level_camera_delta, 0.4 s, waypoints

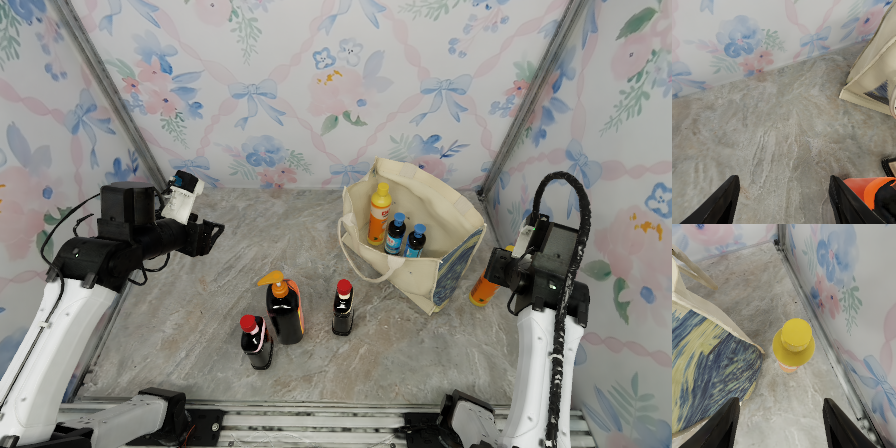R 367 588 372, 27 71 65, 93 -1 -37, 58. L -273 530 438, 30 59 75, 93 2 -38, 65. Camera 856, 0 77 64, 100 0 0

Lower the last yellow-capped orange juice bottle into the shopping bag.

R525513533509506497501 L500500500500500500499
